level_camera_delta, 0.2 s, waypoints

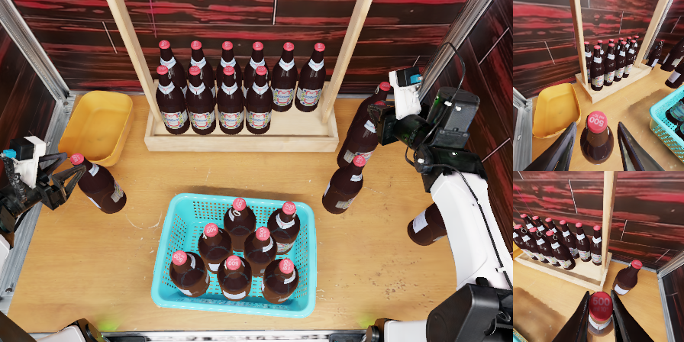R 284 570 473, -31 42 85, 94 0 35, 28. L -374 636 358, 52 28 81, 84 -3 -54, 55. Camera 867, 3 88 48, 100 -3 0

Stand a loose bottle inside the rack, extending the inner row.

R493465531508515498472 L495466486503503501501
